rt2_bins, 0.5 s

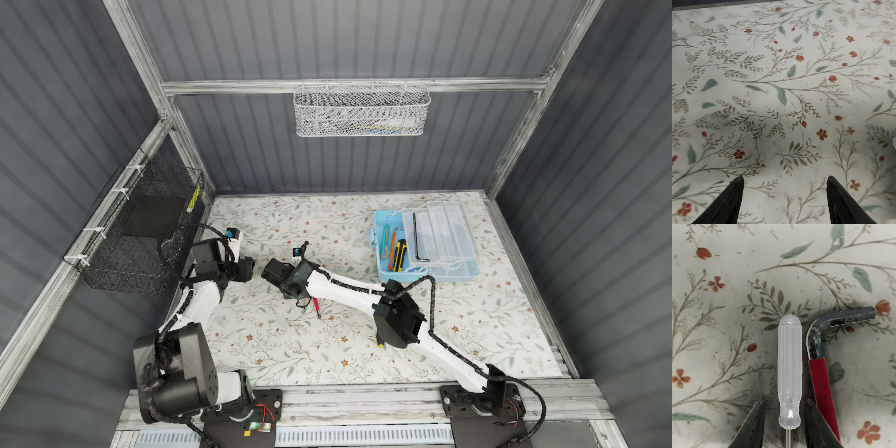R 330 170 18, 49 5 -87, 9 -100 0, 25. L 367 346 111, 71 -12 -69, -15 -99 2, 56. Camera -122 54 884, 63 0 -77, -2 -100 -2

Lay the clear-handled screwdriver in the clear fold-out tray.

0 129 128 128 128 128 128 186 128 128 128 128 128 128 95
